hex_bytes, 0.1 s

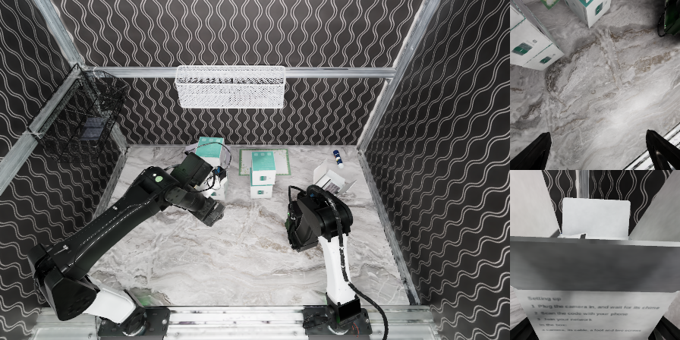R 270 845 540, 71 8 70, 71 -5 -70, 91. L -134 661 390, 26 91 32, 78 0 -63, 92. Camera 895, 1 78 63, 100 -1 0

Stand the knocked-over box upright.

800800800800800800000800800800800800800000
